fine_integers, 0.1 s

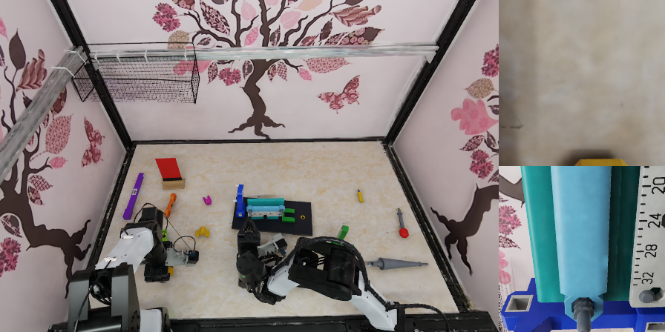R 301 57 88, 100 -4 -1, -1 0 -100, 34. L 187 325 19, -2 1 -100, -100 -7 2, 60. Camera -126 64 894, 64 -1 -77, -3 -100 0
30068,5688,8794,-11963,12419,-12296,3440,18683,32542,1855,22894,-21400,-315,6036

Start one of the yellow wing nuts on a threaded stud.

30074,5690,8795,-11983,12436,-12282,3409,19087,32470,1858,22864,-21545,-117,6096
